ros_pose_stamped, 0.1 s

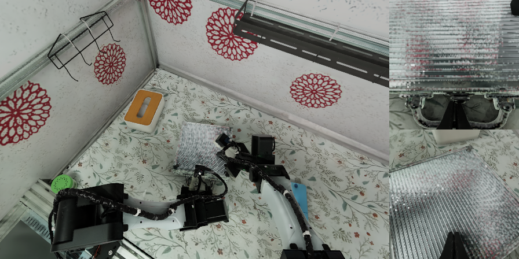R 440 57 76, 10 77 -62, 99 -12 1, 0. L 327 86 18, 70 28 -66, 35 -94 -3, 4. Camera 154 -3 764, 42 24 -87, 49 -87 -1
right_pose: {position: {x: 0.4400, y: 0.0570, z: 0.0762}, orientation: {x: -0.672, y: -0.601, z: -0.328, w: 0.282}}
right_gripper: {position: 0.0000}
left_pose: {position: {x: 0.3267, y: 0.0856, z: 0.0177}, orientation: {x: -0.897, y: -0.156, z: -0.404, w: 0.088}}
left_gripper: {position: 0.0037}

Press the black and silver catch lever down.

right_pose: {position: {x: 0.4354, y: 0.0524, z: 0.0615}, orientation: {x: -0.685, y: -0.598, z: -0.307, w: 0.280}}
left_pose: {position: {x: 0.3310, y: 0.0846, z: 0.0205}, orientation: {x: -0.892, y: -0.163, z: -0.414, w: 0.083}}
left_gripper: {position: 0.0029}
